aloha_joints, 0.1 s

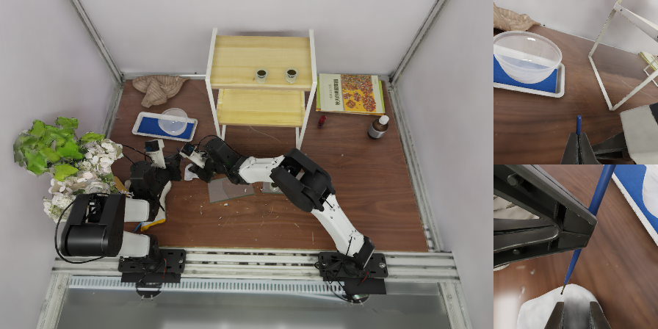R joints 54 136 86 15 -15 -9, 322 212 18, 26 79 -56, 95 -32 -2, 23. L joints 0 81 8 52 19 -14, 330 252 82, 89 -33 -33, -21 -92 34, 2. Camera -146 -8 949, 46 3 -89, 2 -100 -2
[0.004, 1.410, 0.148, 0.911, 0.339, -0.249, 0.02, 0.951, 2.365, 1.505, 0.262, -0.254, -0.157, 0.24]

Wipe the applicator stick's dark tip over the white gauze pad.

[-0.040, 1.485, 0.131, 1.025, 0.283, -0.257, 0.00, 0.969, 2.366, 1.492, 0.306, -0.248, -0.151, 0.24]
